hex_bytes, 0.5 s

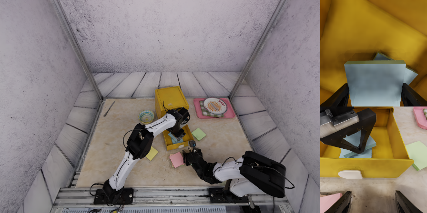R 182 843 367, -18 52 83, 97 -2 23, 63. L 106 836 479, 11 99 12, 68 2 -74, 73. Camera 884, 0 75 66, 100 0 0

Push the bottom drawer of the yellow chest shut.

8067F37FF80A80180048C7FE8037F77F9813802000
